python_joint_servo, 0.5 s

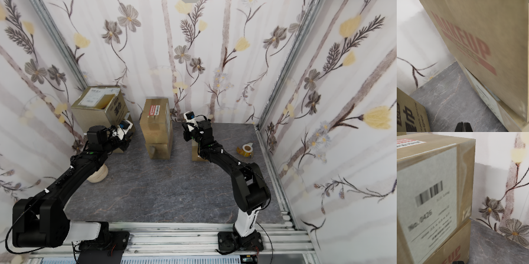R joints 25 103 73 21 -15 -2, 485 -27 268, 75 64 -16, 65 -76 -1, 0. L joints 1 79 57 -1 22 28, 430 242 250, 85 -38 -38, -50 -81 -32, 0. Camera -111 -86 883, 67 -2 -75, 0 -100 3
right.servo_j([0.433, 1.799, 1.279, 0.360, -0.260, -0.039])
right.gripper.move(0.000)
left.servo_j([0.015, 1.375, 0.988, -0.018, 0.379, 0.489])
left.gripper.move(0.000)

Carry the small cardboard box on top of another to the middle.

right.servo_j([0.456, 1.987, 1.575, 0.210, -0.344, 0.073])
left.servo_j([0.018, 1.612, 1.148, 0.215, 0.504, 0.478])
